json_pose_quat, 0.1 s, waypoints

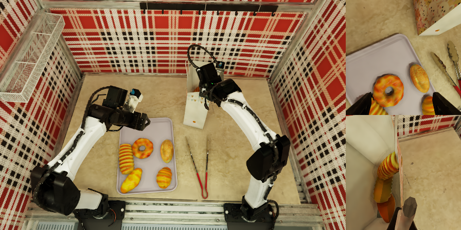R 451 -156 261, 67 -19 -72, -28 -96 0, 2. L 321 152 210, 38 -44 -81, -41 -87 27, 77. Camera -125 15 970, 53 0 -85, 2 -100 1
{"right": {"position": [0.451, -0.156, 0.261], "rotation": [0.053, 0.918, -0.130, 0.371], "gripper": 0.002}, "left": {"position": [0.321, 0.152, 0.210], "rotation": [0.189, 0.937, -0.169, 0.239], "gripper": 0.077}}

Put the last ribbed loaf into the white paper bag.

{"right": {"position": [0.450, -0.155, 0.262], "rotation": [0.052, 0.917, -0.130, 0.374], "gripper": 0.000}, "left": {"position": [0.279, 0.182, 0.171], "rotation": [0.150, 0.970, -0.109, 0.160], "gripper": 0.078}}
